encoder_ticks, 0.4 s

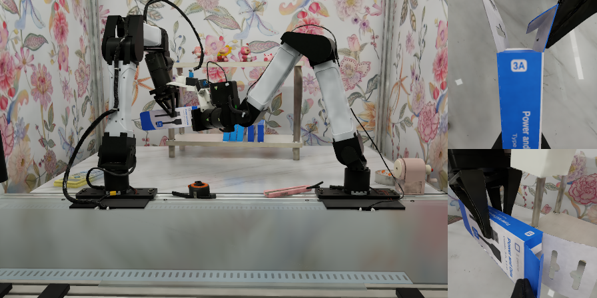R joints 70 108 52 48 36 1, 263 127 177, 82 56 -11, 57 -82 7, 0. L joints -9 102 98 -88 19 96, 307 202 188, -8 -32 -95, -97 26 0, 21. Camera -1071 -17 333, 98 4 -19, 4 -100 -1
2849,3275,2637,2600,2457,2055,0,1951,3214,3167,1048,2266,3145,21

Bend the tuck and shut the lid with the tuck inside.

2845,3254,2621,2607,2465,2054,0,1950,3215,3170,1039,2260,3146,19
